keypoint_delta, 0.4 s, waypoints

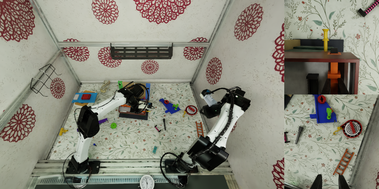R 363 607 378, -17 87 47, 94 0 34, 21. L -20 751 473, 33 94 11, -12 16 -98, 9. Camera 879, 0 77 64, 100 0 0

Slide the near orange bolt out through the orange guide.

R500500500496500499504500501 L500500500500502486503497515
